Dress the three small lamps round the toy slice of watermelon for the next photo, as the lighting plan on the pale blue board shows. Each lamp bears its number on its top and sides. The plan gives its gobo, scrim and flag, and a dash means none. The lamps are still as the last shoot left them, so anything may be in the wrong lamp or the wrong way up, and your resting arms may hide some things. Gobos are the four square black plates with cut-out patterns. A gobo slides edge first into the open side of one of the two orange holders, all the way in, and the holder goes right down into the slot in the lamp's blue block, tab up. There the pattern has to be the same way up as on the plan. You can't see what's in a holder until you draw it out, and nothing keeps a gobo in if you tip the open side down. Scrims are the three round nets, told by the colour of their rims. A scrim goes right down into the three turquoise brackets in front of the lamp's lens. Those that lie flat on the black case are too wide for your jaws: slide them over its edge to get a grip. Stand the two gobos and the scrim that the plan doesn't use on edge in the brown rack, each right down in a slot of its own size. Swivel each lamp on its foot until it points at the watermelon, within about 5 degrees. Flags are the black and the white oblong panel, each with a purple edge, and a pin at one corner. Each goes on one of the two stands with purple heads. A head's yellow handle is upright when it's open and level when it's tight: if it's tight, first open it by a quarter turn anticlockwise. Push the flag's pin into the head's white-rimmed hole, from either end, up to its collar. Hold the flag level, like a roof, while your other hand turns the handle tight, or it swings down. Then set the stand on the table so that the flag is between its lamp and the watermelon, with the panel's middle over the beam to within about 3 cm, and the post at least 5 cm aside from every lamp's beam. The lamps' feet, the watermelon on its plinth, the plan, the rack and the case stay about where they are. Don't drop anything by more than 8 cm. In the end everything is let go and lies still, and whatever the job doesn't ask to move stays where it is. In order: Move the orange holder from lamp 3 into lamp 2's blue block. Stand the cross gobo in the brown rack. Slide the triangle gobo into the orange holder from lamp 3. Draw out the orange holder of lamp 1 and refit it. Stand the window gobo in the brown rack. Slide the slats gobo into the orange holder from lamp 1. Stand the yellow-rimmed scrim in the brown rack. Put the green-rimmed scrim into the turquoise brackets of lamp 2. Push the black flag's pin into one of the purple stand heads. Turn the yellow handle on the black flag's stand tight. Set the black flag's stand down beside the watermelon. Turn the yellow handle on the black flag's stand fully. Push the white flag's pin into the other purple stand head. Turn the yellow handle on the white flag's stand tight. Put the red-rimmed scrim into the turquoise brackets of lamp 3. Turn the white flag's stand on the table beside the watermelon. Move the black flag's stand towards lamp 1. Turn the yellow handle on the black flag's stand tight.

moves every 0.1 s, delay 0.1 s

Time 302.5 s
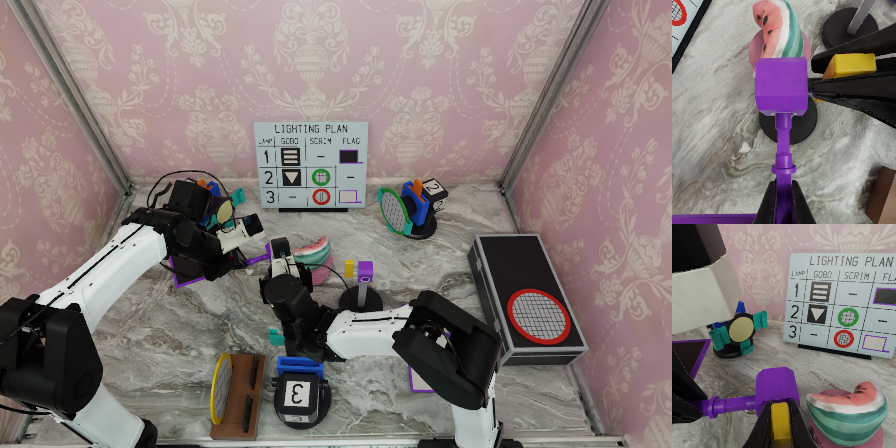C551 R471675376471519594596503529012 L454681373547584528542506410009

R502508499
R501508499
R501508499 L504501501
R502507499 L508501503500499499492
R502508499 L513500505
R502508499 L515500507
R502508499 L511500506
R502507499 L508500505
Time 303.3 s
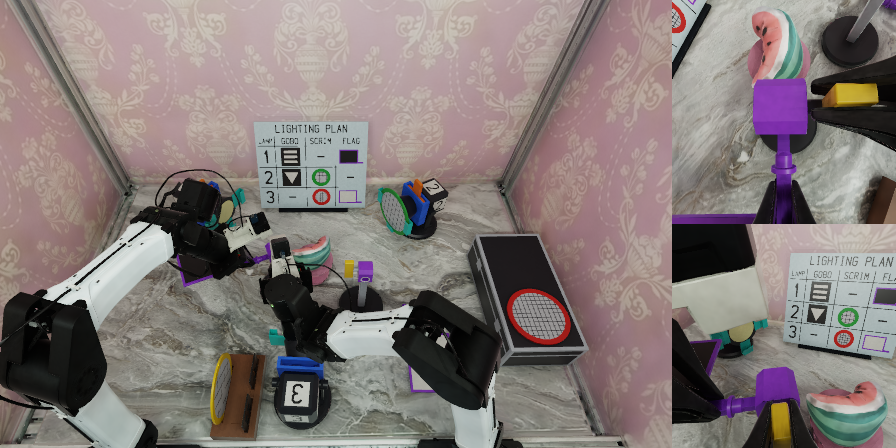C551 R471675376471519594596503529012 L458681375548583528542506410009

R502508499 L506500503
R502507499 L507500504
R501508499 L506500504
R501507499 L506500504
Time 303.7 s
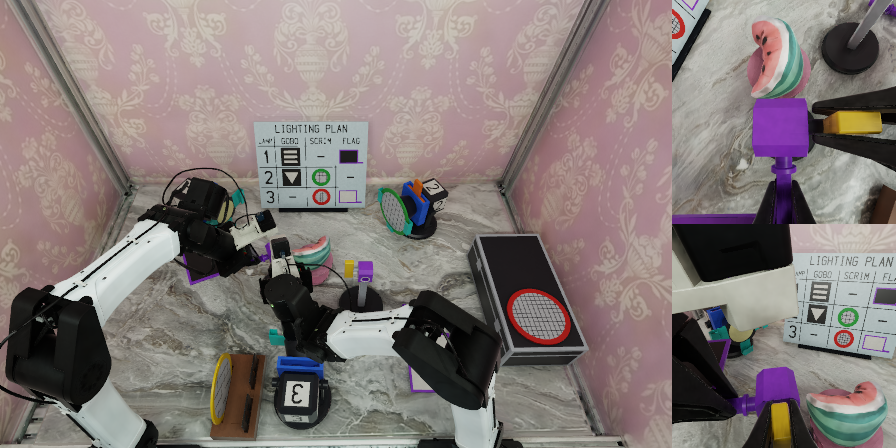C551 R471675376471519594596503529012 L461681376548583528543505410009

R502508499 L506500504
R502508499 L504500503
R502507499 L502500502
R502507499
